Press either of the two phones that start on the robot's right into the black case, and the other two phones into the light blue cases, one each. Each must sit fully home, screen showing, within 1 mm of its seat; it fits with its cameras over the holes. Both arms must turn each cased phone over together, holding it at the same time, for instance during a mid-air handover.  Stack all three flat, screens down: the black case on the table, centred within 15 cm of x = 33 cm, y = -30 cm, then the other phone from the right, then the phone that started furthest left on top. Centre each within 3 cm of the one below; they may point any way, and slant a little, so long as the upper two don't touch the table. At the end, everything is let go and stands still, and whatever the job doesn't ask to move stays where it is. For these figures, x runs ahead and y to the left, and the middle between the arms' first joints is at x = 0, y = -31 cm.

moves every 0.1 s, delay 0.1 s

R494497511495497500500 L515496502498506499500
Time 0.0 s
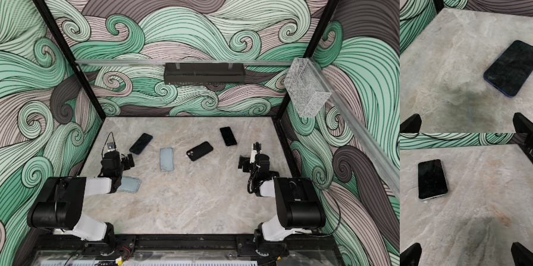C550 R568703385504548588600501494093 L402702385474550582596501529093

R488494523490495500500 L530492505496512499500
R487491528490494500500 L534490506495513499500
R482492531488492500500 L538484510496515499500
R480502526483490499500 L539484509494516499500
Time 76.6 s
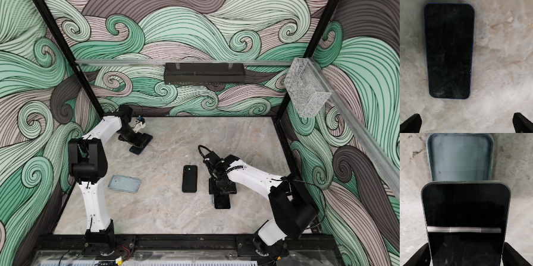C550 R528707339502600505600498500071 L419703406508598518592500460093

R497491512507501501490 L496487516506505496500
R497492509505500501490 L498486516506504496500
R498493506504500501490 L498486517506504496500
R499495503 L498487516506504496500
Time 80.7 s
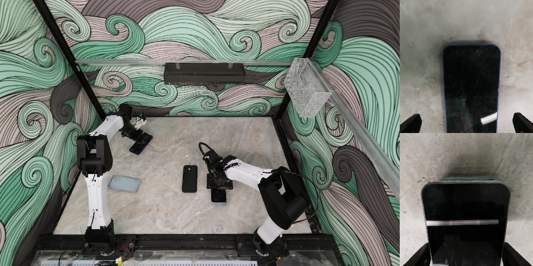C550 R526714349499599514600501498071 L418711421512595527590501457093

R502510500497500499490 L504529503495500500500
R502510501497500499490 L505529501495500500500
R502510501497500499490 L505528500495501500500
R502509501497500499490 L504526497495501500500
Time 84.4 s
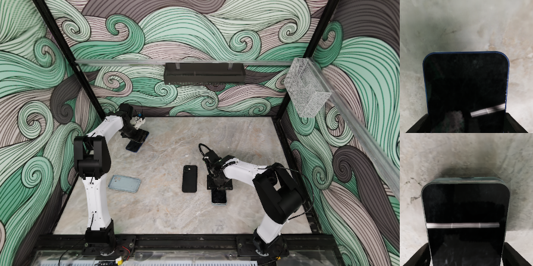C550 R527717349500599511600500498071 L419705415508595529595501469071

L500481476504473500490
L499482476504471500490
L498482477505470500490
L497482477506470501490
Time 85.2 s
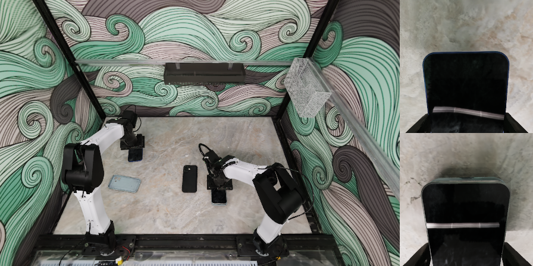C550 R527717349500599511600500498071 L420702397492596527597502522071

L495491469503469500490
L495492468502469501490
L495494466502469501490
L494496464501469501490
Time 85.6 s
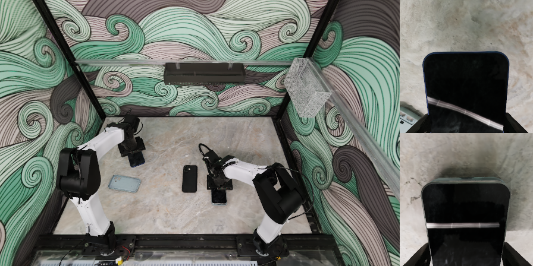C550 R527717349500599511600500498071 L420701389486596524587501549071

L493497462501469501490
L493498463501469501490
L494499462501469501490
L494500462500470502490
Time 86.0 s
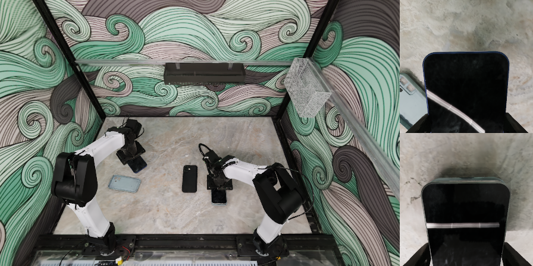C550 R527717349500599511600500498071 L420701379482596520570499572071

L493502461500470502490
L493503460500469502490
L492504460499471502490
L493503464499474502490
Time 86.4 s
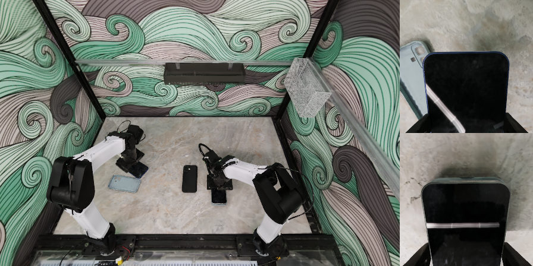C550 R527717349500599511600500498071 L420703370478597513547498588071

L493503468499478502490
L493502476499485503490
R500500500500500499516 L493502477499487503490
R500500500500500499516 L493502479498489503490
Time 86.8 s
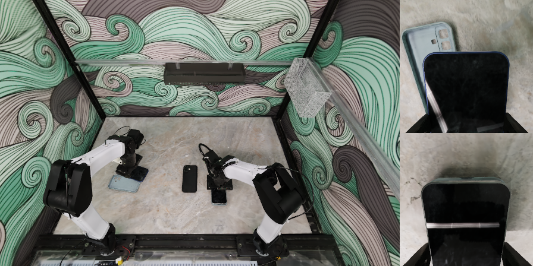C550 R527717349500599511600500498073 L420704365478597510530497595071

R500500500500500500513 L493502478498490503490
L494502478498491503490
R501501499 L494502477497492503490
R501501499 L494502477497492503490
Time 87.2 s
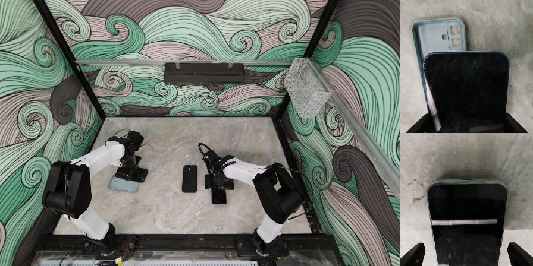C550 R526717350500599511600500498086 L420704362477597509521496598071

R501501499 L494502479497493503490
R501501499 L494502480497495503490
R501501499 L494501483497497503490
R501501499 L494500484497499503490
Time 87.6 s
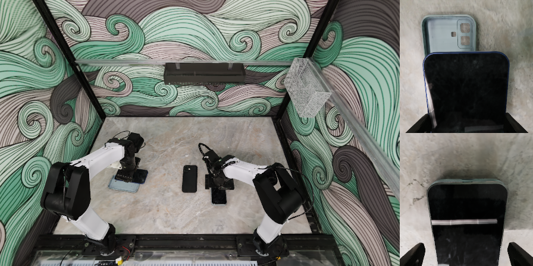C550 R526717350500599511600500498086 L419705360477597508515496599071

R501501499 L495500485496499503490
L495500485496500503490
R501501499 L495500488497500503490
L495500492498500503490
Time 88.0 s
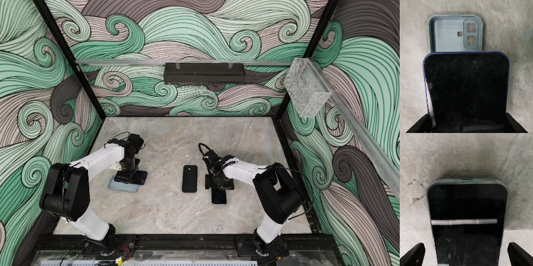C550 R526717350500599511600500498086 L419705358476597506515498599071

L497500496
L498500499
hold
hold
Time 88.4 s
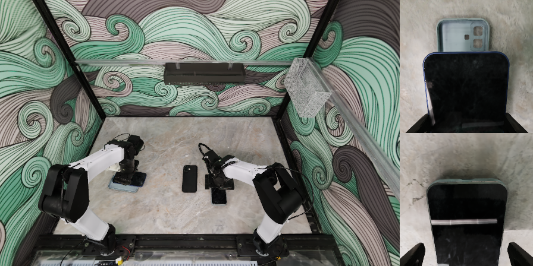C550 R526717350500599511600500498086 L418705357474596505515499599071

hold
hold
L487506500503501497490
L477511501506501496490
L474512503508502495490
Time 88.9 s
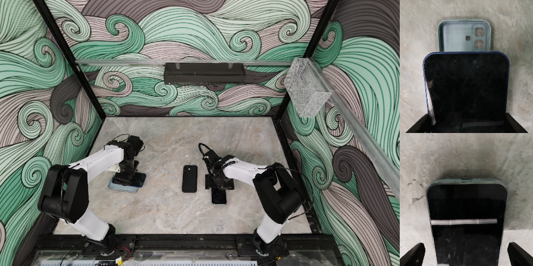C550 R526717350500599511600500498086 L415707354474596505514499599071

L481512511508503494490
L490512516507505494490
L494512516505505494490
L498513513503505495490
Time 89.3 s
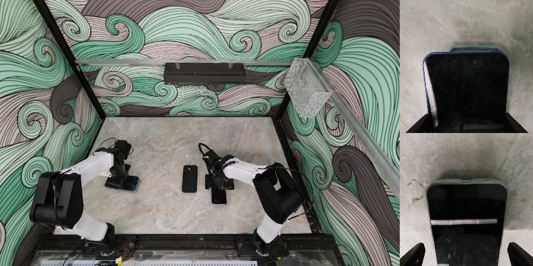C550 R526717350500599511600500498086 L408710354476597508513495599071

L501514512500504495490
L503515510499503496490
L503514508498502496490
L503512509499502497490
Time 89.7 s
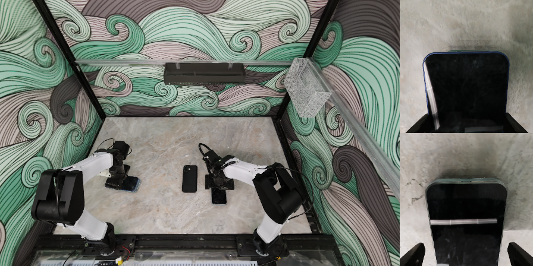C550 R527717350500599511600500498086 L407713355477597506515497599071

L503512509498502497490
L503513509498502497490
L503509509499501497490
L503505511501501497490
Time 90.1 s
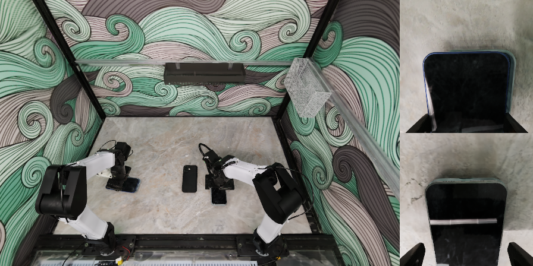C550 R527717350500599511600500498086 L407716354477597502516502599071

L503502512502501496490
L503502512502501496490
L503502512502501496490
L503502512502501497490
L503501510503501497490
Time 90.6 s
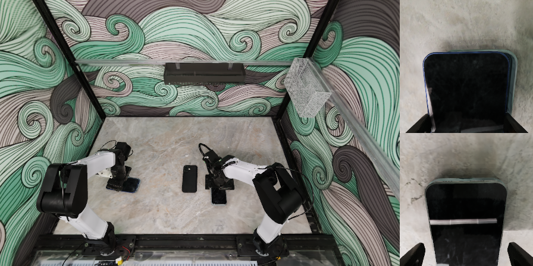C550 R527717350500599511600500498086 L407717355478598502516501599071

L502500507
L501500504
hold
hold
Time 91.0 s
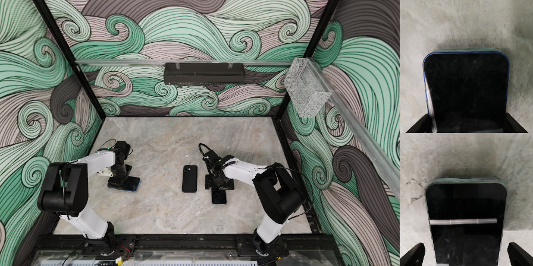C550 R527717350500599511600500498086 L408717357480598504517499599071

hold
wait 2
R500489498505500503500
R500480497508500505500
R499477499510499506500
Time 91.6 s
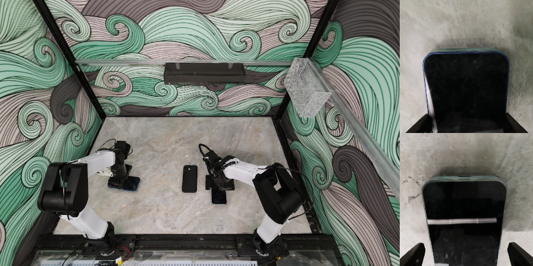C550 R528717347501599511600500498086 L408717357480598505517499599071

R495478505509499506500
R495486506506500504500
R495493505504500502500
R495494504504500502500
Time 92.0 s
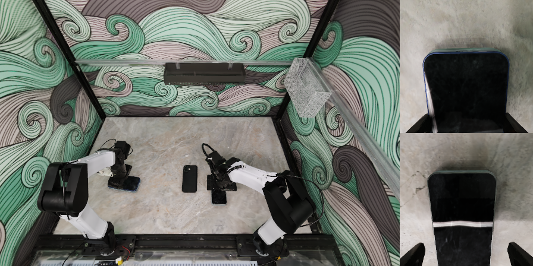C550 R528713348497599515600503498086 L408717357480598505517499599071

R496494504504500502460
R496493505504500502460
R496493505504500502472
R496494504503500502493
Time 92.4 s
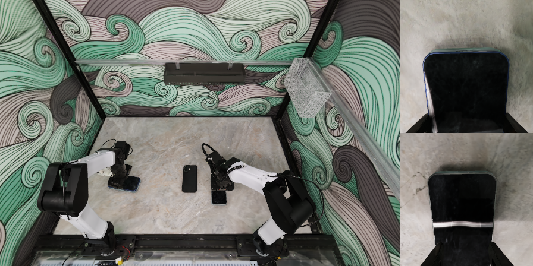C550 R528713348497599517600504498044 L408717357480598505517499599071

R497496503
R498498502
R499499501
hold
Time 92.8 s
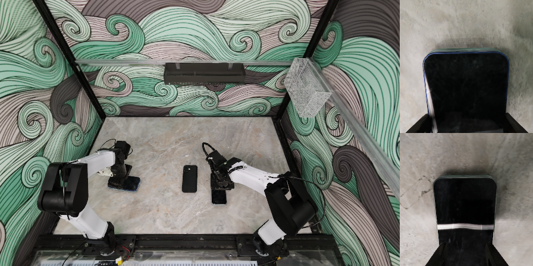C550 R527712349496598518600505498040 L408717357480598505517499599071

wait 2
R499506500498500499500
R499511500496500498500
R500515500495500497500
R500517500495500496500
R499515501496500497500
R498513502497500498500
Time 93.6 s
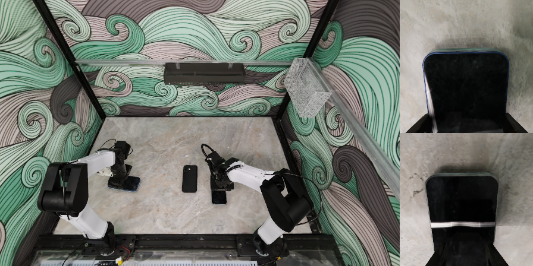C550 R528716348498599515600502498040 L408717357480598505517499599071

R498510503497500498500
R498510502497500498500 L499500499500500501517
R498511502497500498500 L500500499499500500517
R499511502497500498500 L500500499499500500513
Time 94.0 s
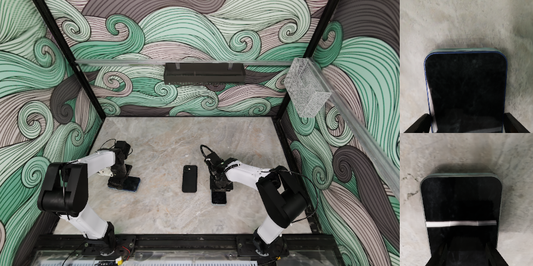C550 R527717348499599513600501498040 L408717357480598505517499599087

R499511501497500498500
R499510501497500498500 L500502497
R499509501 L500502496
R499508501 L500502496
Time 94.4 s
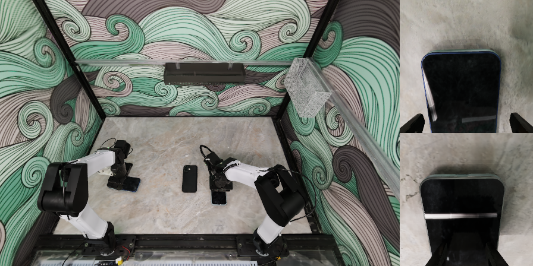C550 R527719349500599512600500498040 L408716358480598505517498599087

R499506501 L500502497
R499506501 L500502497
R500505500 L500502498
R501505499 L500502498
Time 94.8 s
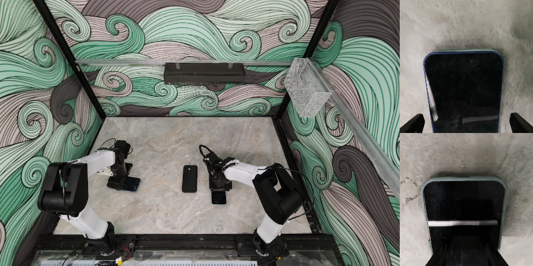C550 R527719349500599512600500498040 L408716357480598505517499599087

R501505498 L500502499
R501505498 L500501499
R501505498
R501505498
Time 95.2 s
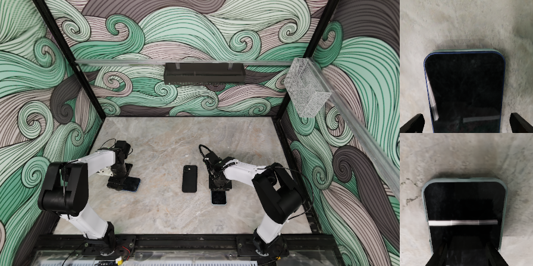C550 R527719349500599512600500498040 L408717357480598504517499599087

R501505498
R501505498
R501487498504500503500 L502489499507499503500
R501470499508500506500 L505478499514499506500
R501471499508500506500 L504478500513499505500
R501477498506500505500 L503482505511499504500
R504492495 L499493506506498502500
R505499493 L500498504504499502500
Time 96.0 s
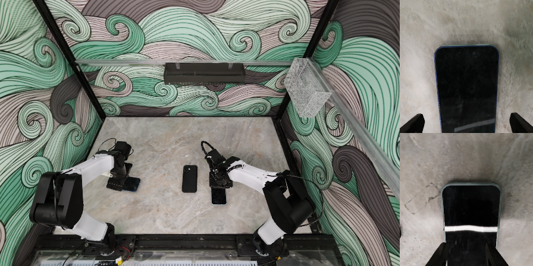C550 R526712351495598520600506499040 L409712356477596512517491598087

R505499493 L500498504504499501460
R505499493 L500498504503500501460
R504498494 L500498504503500501473
R502497496 L500498503503500500493
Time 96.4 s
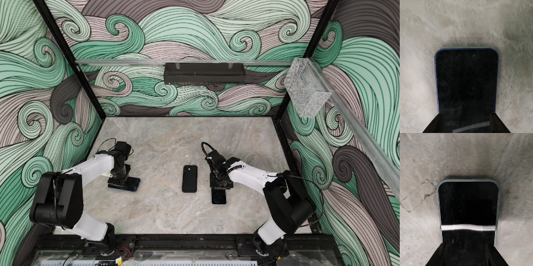C550 R527712349496598519600505499040 L408712357476596513516490598044

R500497499 L501498502
L501498501
L501498501
hold
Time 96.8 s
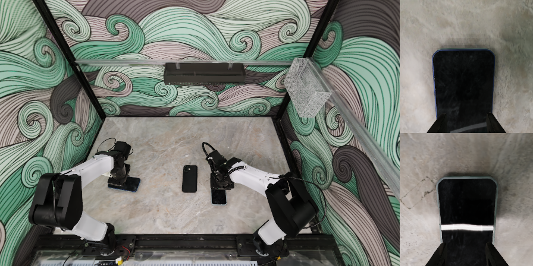C550 R527711349495598519600505499040 L408711357476596515516488598041

R499502489501500501540
R499505479503500502540
R499503482503500502534 L500508500496500501500
R497500494503501503513 L500516499493500501500
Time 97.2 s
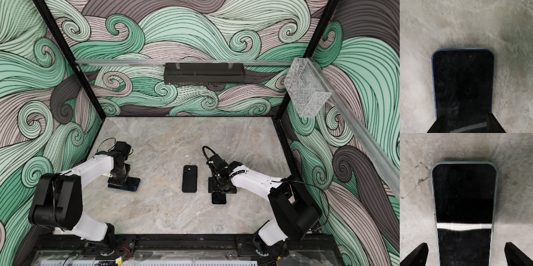C550 R528713342495598518600505501086 L408711357476596515516488598041

R496504506501503501507 L500518500492500501500
R497511507499502498500 L500515501494500501500
R498516506497502497500 L500508504
R498516505496502496500 L500505505499500500500
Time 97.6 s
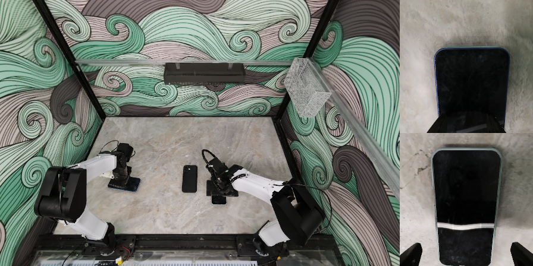C550 R528715342496599516600504501092 L408716356475596509516495599041

R497512507497502497500 L500505505
R495509509499502498500 L500506503497500500500
R494507510499502499500 L500508503497500500500
R495507509499502498500 L500509503496500501500
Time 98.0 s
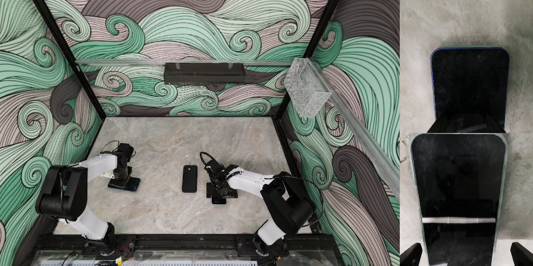C550 R528719341499599512600501500092 L408717356475596508516496599041

R495507509 L500510504496500500500
R495504509 L500509503497500500500
R495502509 L500508503
R495500509 L500506502
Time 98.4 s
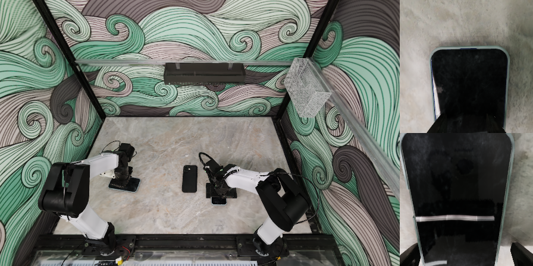C550 R528721341501600510600499500092 L408718356474596506516498599041

R495500509 L500505502
R496500509 L500505501
R496500509 L500505501
R496500507 L500504501
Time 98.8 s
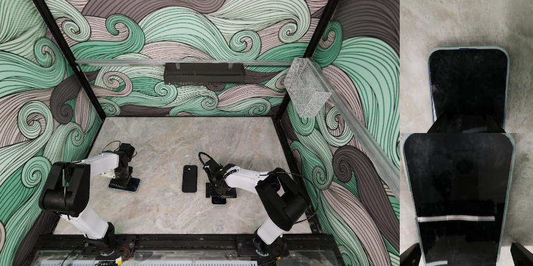C550 R527721342500599510600500499092 L408718356474596506516498599041

R498500505 L501504501
R500500503 L501504501
L501504501
L501504501
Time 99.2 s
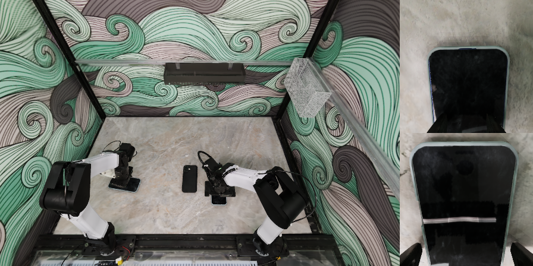C550 R527721343501599511600500498092 L408718356474596506516499599041

L501504501
L501504501
L501489501505500499500
L501474502510500498500
L501470502511500498500
L500476500509500499500
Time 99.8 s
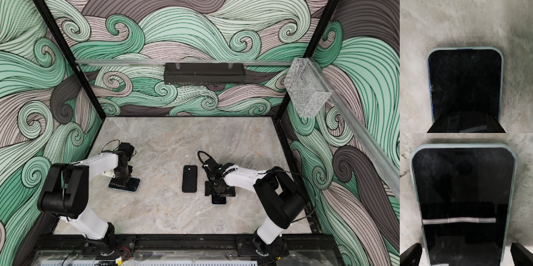C550 R527721343501599512600499498092 L409713358475596514516490598041

L500490495
R500501499499499500463 L500499491
R500501499499499500463 L500500491
R500500499499499500480 L499499493
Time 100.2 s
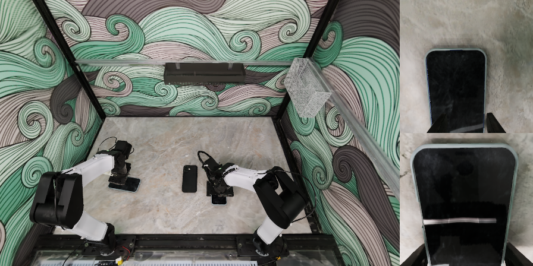C550 R527721344501599511600499498074 L409711359475595517516487598041

R501500499500499500482 L499498494
R501500499500500500482 L500498496
R501500499499500500482 L500498498
L504489500505502497500
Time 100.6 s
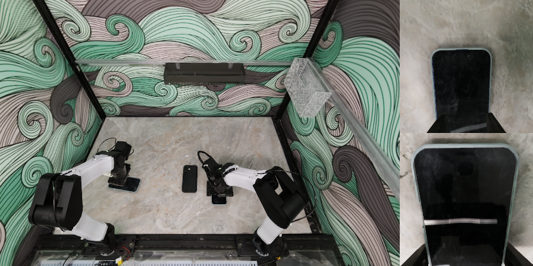C550 R527721344501599511600499498074 L408711357475595516516488598041

L508479502510503495500
L516472504514507491509
L523472507515510489509
R500487500504500504490 L529479507514514487514
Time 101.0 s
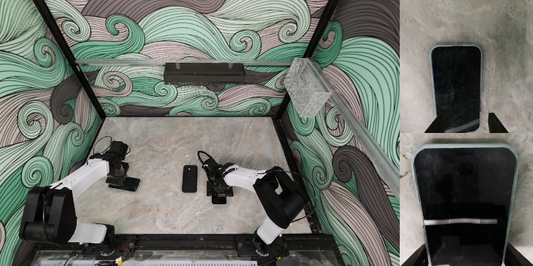C550 R527721344501599511600499498074 L411702357481594529518474595049

R499473500509500508490 L534483509513517485509
R496463502511500513490 L536484510514518484512
R492458505511499517490 L538482514516519484508
R487464508508499520490 L539481516518519483513
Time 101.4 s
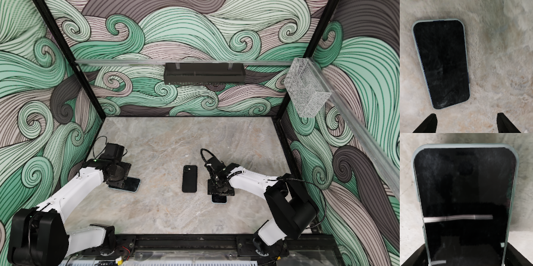C550 R526712345491598520600510498074 L419698357499591541526461588065

R483470509504498522490 L539479517518519483509
R477472510502497526490 L540478519519519483513
R472470514502496529490 L541476519520520483508
R466466518504496532490 L541476519521520483511
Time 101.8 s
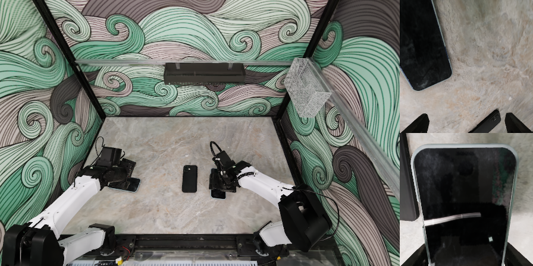C550 R524706346474595519596527495074 L429695358519584551531446578081

R462462521505495533490 L541474519522520482507
R459459523506495535490 L542472519523520482508
R459456525507495536490 L542471520523520482505
R459457526507495536490 L542469520524520482500
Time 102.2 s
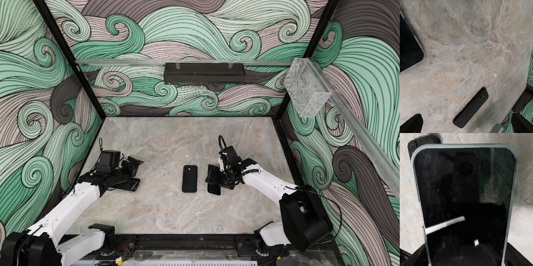C550 R517701350450585517586551495074 L438692359539573556531432566092

R459458525506495536490 L542467520525520482500
R459458525506495536490 L542467518526520482500
R460456524506495537490 L542466518526520481500
R461456523507495537490 L541466517526519481500
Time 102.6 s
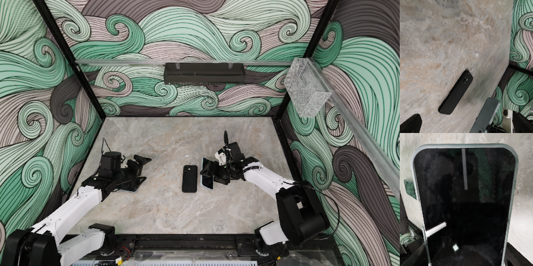C550 R509696356429569516569572493074 L448689361558557558529419551092

R463456522506495538490 L541465516526519480500
R465459519506495537490 L541463515527519480500
R467460516505495537490 L540461514528519480500
R475463510507495529490 L530462512525514484500
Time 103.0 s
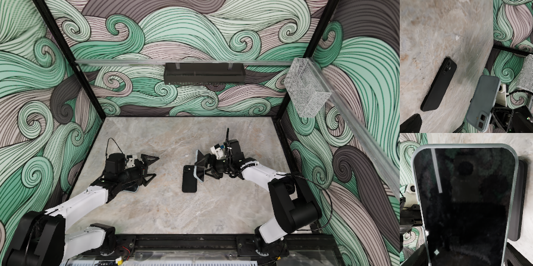C550 R501691362413546517545589491074 L458688364574539555521409536092

R477461509508494527490 L528461510525514485500
R478460508509494526490 L526462508524513485500
R479463508509494525490 L526467507522513486500
R484469502509495520490 L519471503519510489500
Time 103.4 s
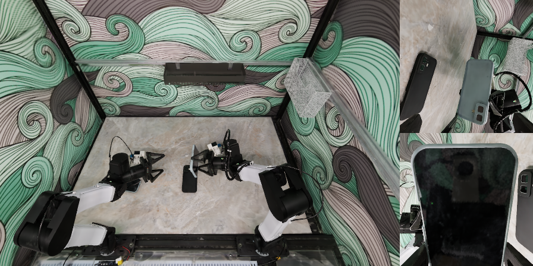C550 R496688367406529518527596489074 L465686366583524551513404524092

R487468500510495518490 L517469503519509490500
R488467498511495517490 L515470502518509490500
R487469498510494516490 L516475502516509491500
R488472497509494515490 L515477501516509491500
